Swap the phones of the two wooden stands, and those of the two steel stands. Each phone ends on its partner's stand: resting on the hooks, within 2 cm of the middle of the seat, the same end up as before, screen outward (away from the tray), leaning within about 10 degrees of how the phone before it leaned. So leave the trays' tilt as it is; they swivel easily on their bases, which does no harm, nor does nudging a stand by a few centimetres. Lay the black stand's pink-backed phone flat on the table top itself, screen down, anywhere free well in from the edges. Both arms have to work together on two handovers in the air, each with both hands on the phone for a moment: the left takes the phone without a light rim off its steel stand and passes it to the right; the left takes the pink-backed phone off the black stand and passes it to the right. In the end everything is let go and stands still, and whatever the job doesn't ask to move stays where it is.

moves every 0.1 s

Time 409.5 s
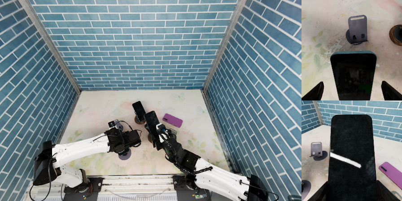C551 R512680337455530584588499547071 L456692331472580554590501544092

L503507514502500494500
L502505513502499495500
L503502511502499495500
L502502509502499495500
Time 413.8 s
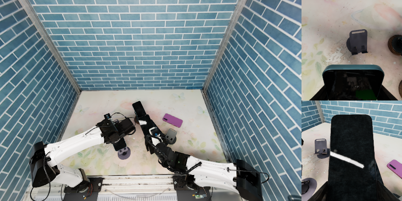C551 R503686333456531584588498547071 L451684338475582551589499546071

R482492496503505509490 L475468494497502500490
R481493497503505509490 L467477494495502501490
R479496496503504508490 L463481495495502501490
R481498496502503507490 L462483496496502501490
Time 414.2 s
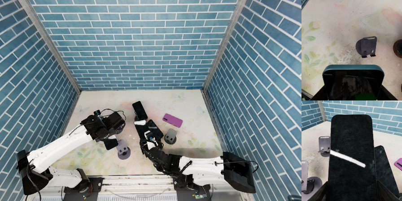C551 R498689331456531584588498547071 L441677337474584547588500548071

R484495498503503508490 L467486497497502500490
R487494499502503508490 L471490498497502501490
R489495500502503507490 L476493499497503501490
R492493500502503506490 L488497500498504501490
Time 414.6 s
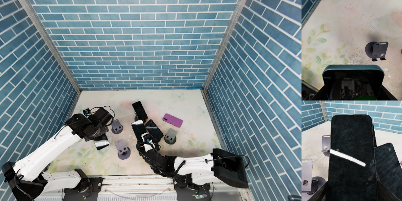C551 R493692330455530584588499547071 L429673335473586544587501550071

R494495500502503504490 L491497501500502501490
R495497500501502503490 L493496502501501500490
R496499499501502501490 L491496503502499500490
R497500499 L491495503
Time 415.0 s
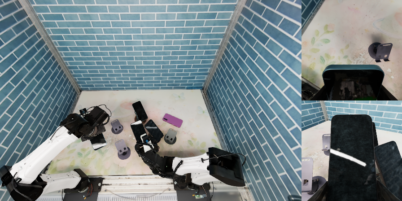C551 R492694329455530584588499547071 L425672335473586542586502551071

R497499499501501501490 L493495504503499500490
R497499500501501501490 L493495504
R497500499501501500490 L494495505503499500490
R497502499 L494495505503499500490
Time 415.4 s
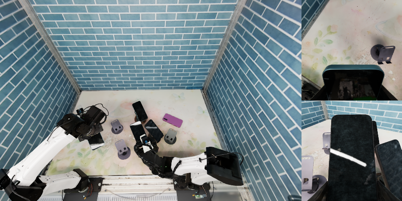C551 R491696329455531584588498548071 L422671334472586542585502553071

R498501499 L497495505503500500490
R499498499 L500496505503501500490
R499496500 L502496505503501500490
R500497500 L502496505503501500490
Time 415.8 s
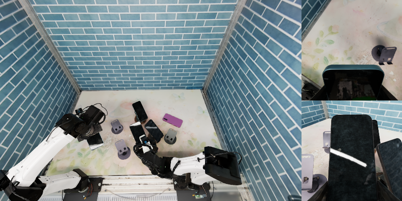C551 R491696329455531584588498548071 L421671334471586541585503553071

R500497500 L502496506503501500490
R500497500 L502496506503501499490
R500498500 L502496506504501499490
L502496506504501499490
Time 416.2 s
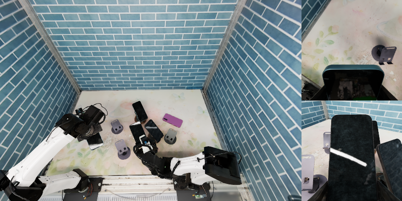C551 R491696329455530584588498547071 L422671334471586542585502553071

L502497505503500499490
R500498501 L501498504
L500499503
L500499502
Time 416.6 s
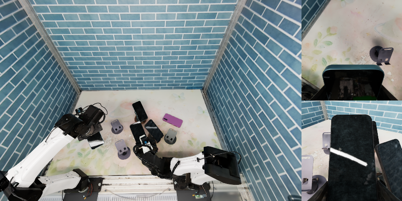C551 R491696329456530585588497547071 L422670335473586544585500552071

hold
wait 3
R487495498500501501490
R474492496500502502490
R462487494
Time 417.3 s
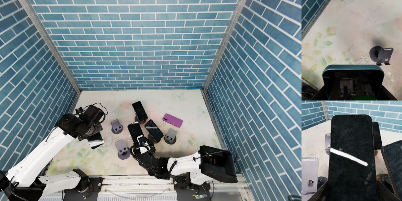C551 R486695328456529585588499547071 L422670335472586544585501552071

R459485493501501502490
R468488495
R469490495502500499490
R468491495502499498490
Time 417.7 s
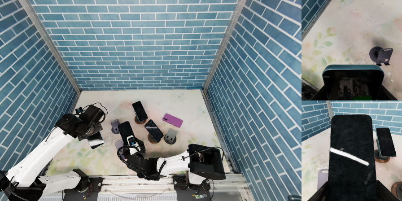C551 R473690325454526585588502547071 L422670336472585544585501553071

R465490495502498498490
R462498497502497498490
R462507500501496498490
R470512502501496497490
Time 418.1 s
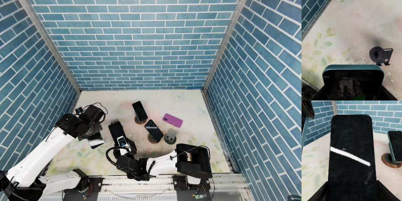C551 R461690325452525584587501549071 L422670336472585544585501553071

R479514504501496499490
R485513506501497502490
R491515504500499504490
R497518503500502504490
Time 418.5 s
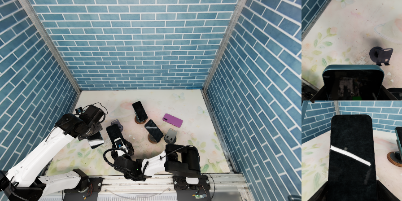C551 R457696325451525584587501550071 L422670336472585544585501553071

R502517498500501503490
R506516495500501501490
R508514496
R508514494
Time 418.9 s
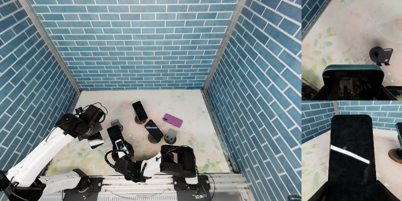C551 R457699325452524584587504549071 L422670336472585544585501553071

R507515495499500497490
R509516495499500495490
R508515496499500495490
R509517496500499494490
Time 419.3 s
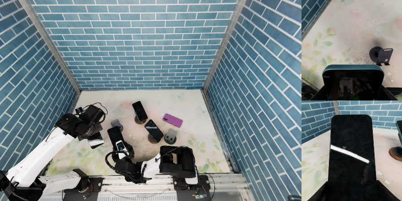C551 R457700324451524584587505549071 L422670336472585544585501553071

R509519495500499492490
R509520495500499492490
R508516496500499493490
R508514498500499493490
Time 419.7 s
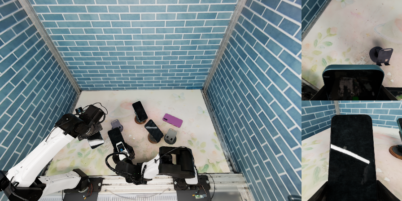C551 R458702323451525584587503550071 L422670336472585544585501553071

R508512499500499494490
R507511499500499494490
R507511499500500494490
R506510499500500495490
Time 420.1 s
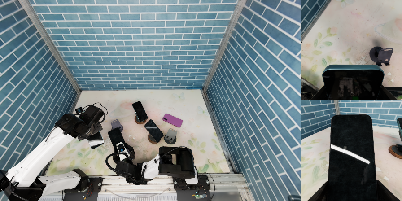C551 R458703322451525584587502550071 L422670336472585544585501553071

R506510500500500495490
R505508500500500496490
R503506500500500497490
R501503500
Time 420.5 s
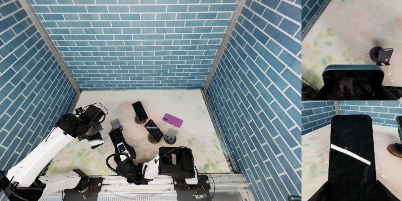C551 R460705322452527584587500550071 L422670336472585544585501553071

R500502500
R500502500
R500502500
R500502500
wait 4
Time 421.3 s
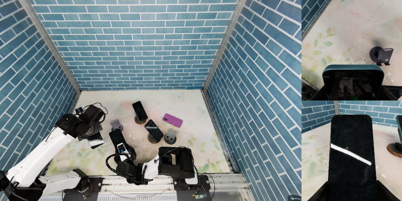C551 R460706322453527584587498550071 L422670336472585544585501553071

hold
hold
R499499500500500500523
R499499500500500500523
R499499500500500500515
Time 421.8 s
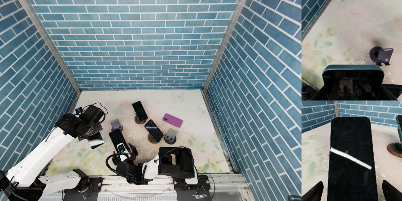C551 R460706322453527584587498550093 L422670336472585544585501553071

hold
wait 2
R510500491500502498500
R521501483500504496500
R522488476500503495500 L500503504504497501490
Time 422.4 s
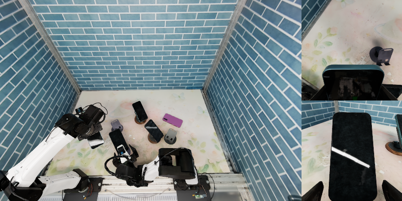C551 R461707319454529584587494549093 L422670336472585544585501553071

R523473475500502496500 L499507508508495501490
R520468482500503497500 L500509509510494501490
R512465489500503498500 L500516506509493502490
R503466494500502499500 L501518504509494502490
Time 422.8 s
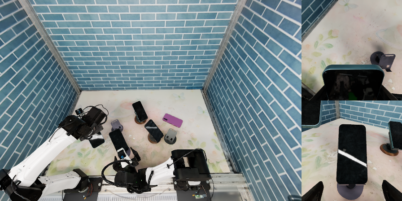C551 R464697312455530584587492549093 L421673337467582547582500558071

R497464496 L501519502509494503490
R498466496 L500517502508495502490
R498470496500501502500 L500514500506497502490
R499476497500500503500 L499512499504499502490
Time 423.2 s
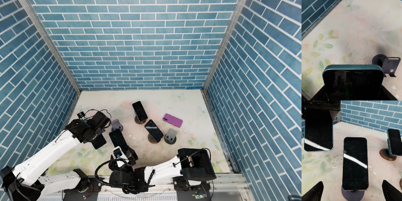C551 R462688311455530584587492549093 L421678337463579549579500561071

R499479498499500504500 L499511497501500502490
R499479498499500505500 L499510496
R498478497499500505500 L500510496500501502490
R497478497499499506500 L499511495
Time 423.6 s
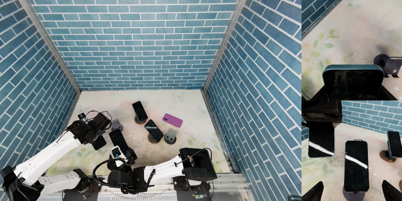C551 R461686311455529584587493549093 L421680337462579548579501561071

R498479497499499506500 L499510495500501502490
R498480498499499506500 L499509495500501502490
R497479497499499506500 L499509496
R498481497499499505500 L500508496500501502490
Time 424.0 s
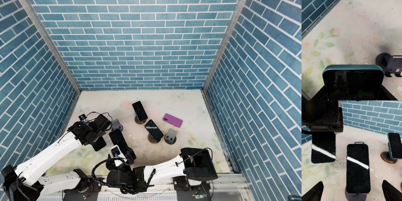C551 R460683310454528584587495550093 L421682336461579547580503561071

R499484497499499505500 L499506497
R501487498499499504500 L500505497
R501488498499499504500 L499505498
R501488498499499504500 L499505498
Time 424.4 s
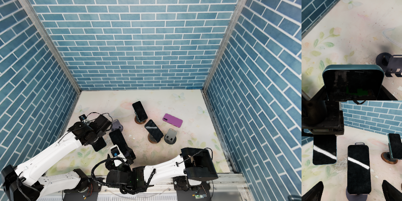C551 R459682310453528584587496550093 L421683336461579547580503560071

R501488498499500504500 L499505498
R501490498499500503500 L499504498
R500494499 L500501499
hold
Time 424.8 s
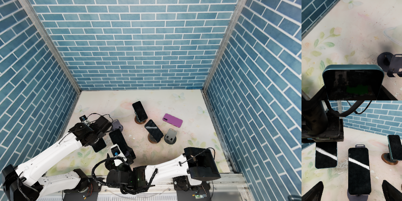C551 R460679310452527584587498550093 L420684335460578548580504560071

hold
hold
hold
hold
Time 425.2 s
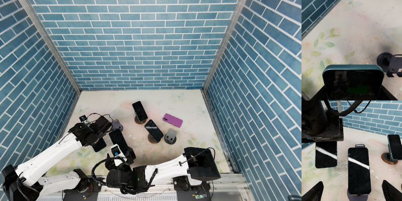C551 R460679310453528584587498550093 L420683335460578548580504560071

L505496513506500503490
L510491527513500505490
L511491529514500506490
L513489537515500507490
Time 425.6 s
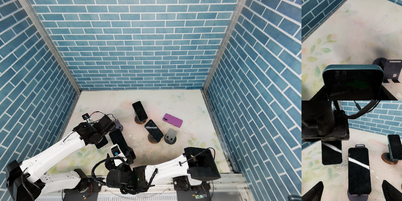C551 R460679310453528584587498550093 L423683340457572555580502560071

L514486541515500508490
L516483547516500510490
L522483549512501507490
L526483550508503503490
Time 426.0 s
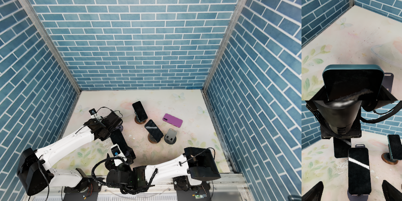C551 R460679310453528584587498550093 L428682352451562561580504560071

L523486541505503500490
L520490540499503498490
L517495541493502497490
L515498536492502496490
